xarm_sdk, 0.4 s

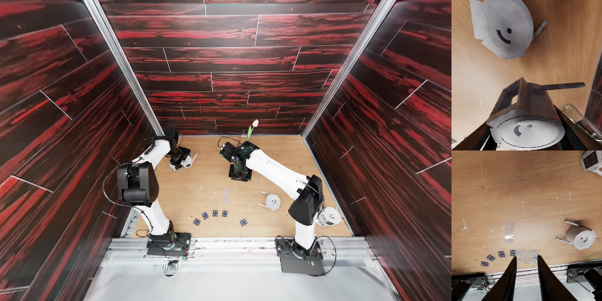R 265 -23 168, 9 -2 -100, -11 -99 1, 32. L 401 298 110, 25 -18 -95, 88 -37 30, 72. Camera -58 26 795, 63 4 -78, 5 -100 -1
right.set_servo_cartesian([265.5, -22.8, 168.3, 179.2, -5.5, -6.2])
right.set_gripper_position(287)
left.set_servo_cartesian([400.5, 298.3, 110.2, 162.8, 3.9, 66.3])
left.set_gripper_position(649)

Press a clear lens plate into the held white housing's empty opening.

right.set_servo_cartesian([279.2, -72.2, 227.8, 180.3, -11.1, -0.7])
right.set_gripper_position(189)
left.set_servo_cartesian([397.8, 252.0, 131.3, 148.8, -4.7, 46.1])
left.set_gripper_position(281)
